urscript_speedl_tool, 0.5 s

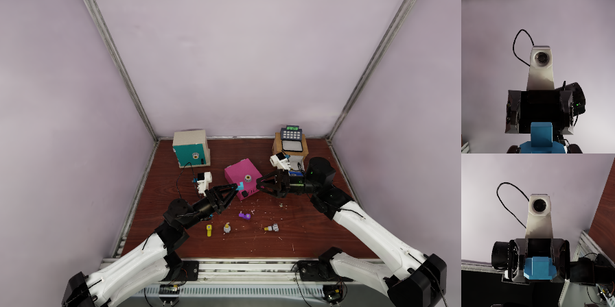R 90 542 321, -99 7 8, 9 98 19, 51. L 3 552 305, 85 -17 50, -9 -98 -18, 32. Camera 873, -1 77 64, 100 2 0

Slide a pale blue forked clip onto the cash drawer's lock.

speedl(in_tool([-0.007, -0.006, 0.053, -0.01, 0.02, -0.01]), a=5) # right
rq_move(119) # right
speedl(in_tool([0.000, 0.000, 0.000, 0.00, 0.00, 0.00]), a=5) # left
rq_move(255) # left
